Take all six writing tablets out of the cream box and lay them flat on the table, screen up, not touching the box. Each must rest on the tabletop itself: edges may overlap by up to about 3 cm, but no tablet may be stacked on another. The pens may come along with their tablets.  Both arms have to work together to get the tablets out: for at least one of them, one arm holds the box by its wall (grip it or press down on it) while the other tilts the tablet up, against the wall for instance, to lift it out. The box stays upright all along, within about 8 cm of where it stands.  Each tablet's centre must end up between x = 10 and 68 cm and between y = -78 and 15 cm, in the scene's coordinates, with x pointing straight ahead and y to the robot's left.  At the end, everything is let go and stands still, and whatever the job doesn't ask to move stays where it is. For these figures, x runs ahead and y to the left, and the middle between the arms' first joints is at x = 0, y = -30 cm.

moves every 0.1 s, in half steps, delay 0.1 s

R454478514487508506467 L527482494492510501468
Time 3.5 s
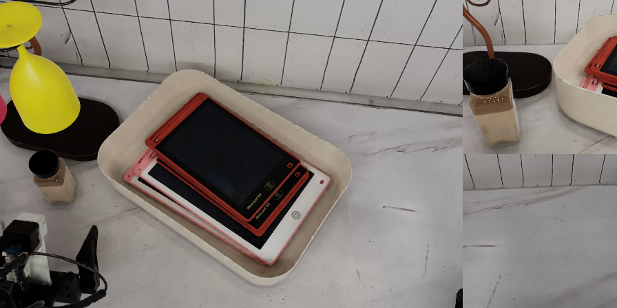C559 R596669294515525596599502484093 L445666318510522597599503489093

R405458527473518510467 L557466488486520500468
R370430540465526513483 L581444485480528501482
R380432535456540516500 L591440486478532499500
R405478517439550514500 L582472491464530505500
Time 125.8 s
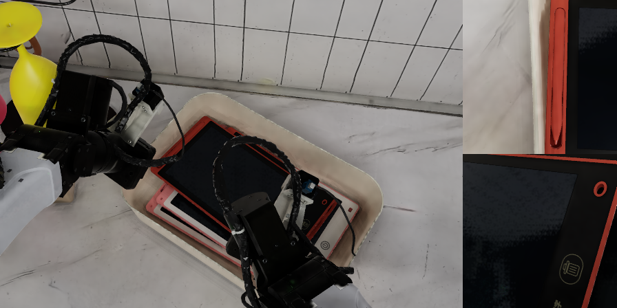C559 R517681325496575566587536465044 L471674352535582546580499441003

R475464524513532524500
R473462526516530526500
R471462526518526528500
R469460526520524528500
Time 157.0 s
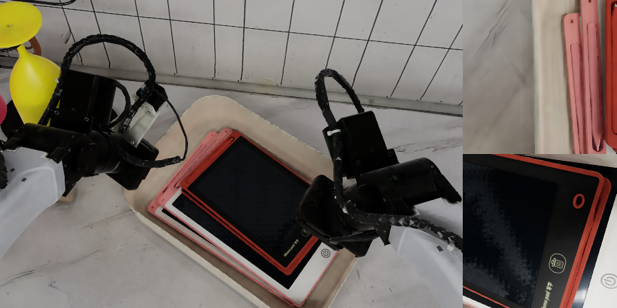C559 R536674320475595520582532453010 L472674352535582545580499439003

R494568489493488507500
R493550495499492506500
R496530501501494504500
R498520500
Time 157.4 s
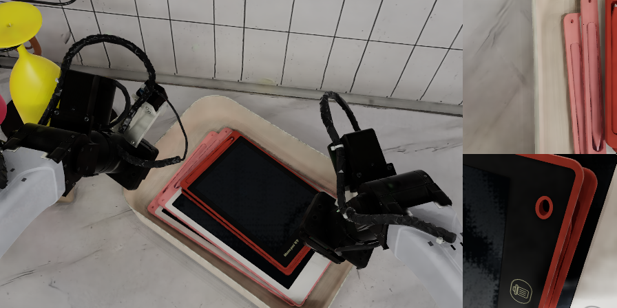C559 R536683318471595514583532454010 L472674352535582545580499439003

R500514500
R502514498
R501514496
R503514495
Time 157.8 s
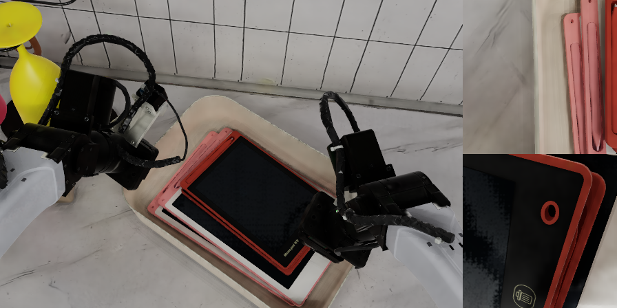C559 R536683318470594515583533455010 L472674352535582545580499439003

R503514495
R503512495
R505510495
R503506495
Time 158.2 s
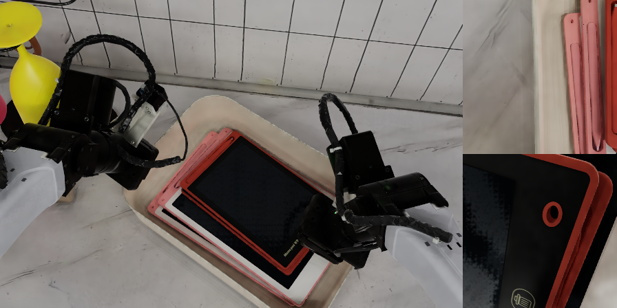C559 R535684318469594514583534456010 L472674352535582545580499439003

R503506495
R503506495
R503506495
R503506495
R503506495
R503506495
R503506495
R503506495
R503504495
R503504495
R494504501
R487504508500500500500
R482504515
R477504521
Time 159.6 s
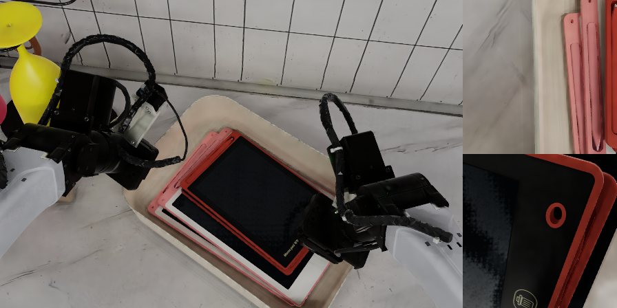C559 R535684319469594514583534456010 L472674352535582545580499439003

R469504526
R463504525
R465504521
R468506516
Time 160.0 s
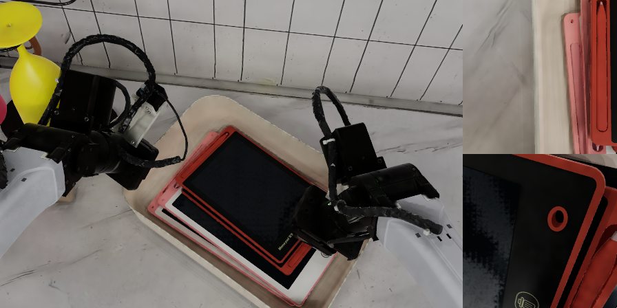C559 R533684322468594514583535457010 L472674352535582545580499439003

R475506509
R480506505
R484506502
R484506502
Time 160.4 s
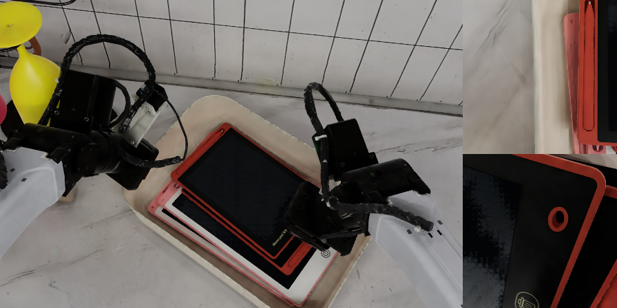C559 R531684323468594514583535457010 L472674352535582545580499439003

R484506502
R484506502
R486506502
R488506502
R488506502
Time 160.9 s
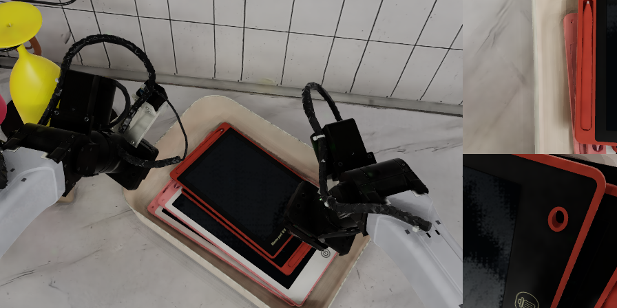C559 R530684323469594515583535456010 L472674352535582545580499439003

R490506501
R494506499
R498506498
R500506498
